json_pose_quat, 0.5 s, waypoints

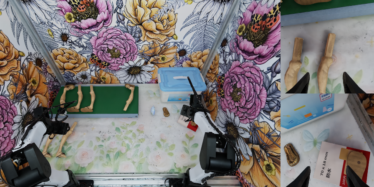R 401 -373 108, 56 -14 -81, -36 -93 -8, 60. L 301 421 97, 40 -4 -92, -13 -99 -2, 58. Camera -104 -49 901, 65 -1 -76, -1 -100 0
{"right": {"position": [0.401, -0.373, 0.108], "rotation": [0.017, 0.934, -0.186, 0.305], "gripper": 0.060}, "left": {"position": [0.301, 0.421, 0.097], "rotation": [0.006, 0.976, -0.067, 0.205], "gripper": 0.058}}

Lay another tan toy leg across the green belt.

{"right": {"position": [0.367, -0.426, 0.106], "rotation": [0.044, 0.945, -0.285, 0.156], "gripper": 0.064}, "left": {"position": [0.211, 0.453, 0.080], "rotation": [0.019, 0.953, -0.103, 0.286]}}
